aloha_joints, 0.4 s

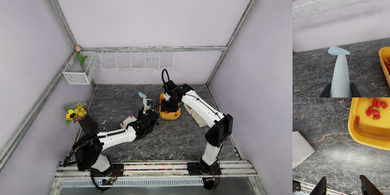R joints 33 105 105 -77 -9 29, 316 -73 188, 10 26 -96, 9 -96 -25, 49. L joints -56 86 51 13 -58 -6, 335 63 216, 97 7 -21, 2 -97 -23, 23. Camera -124 60 877, 63 -1 -78, -2 -100 0
[-0.975, 1.500, 0.882, 0.230, -1.015, -0.101, 0.25, 0.570, 1.838, 1.828, -1.340, -0.151, 0.498, 0.53]

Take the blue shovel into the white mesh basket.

[-0.868, 1.545, 1.075, 0.048, -1.079, -0.201, 0.00, 0.415, 1.650, 1.611, -1.261, -0.309, 0.143, 0.54]
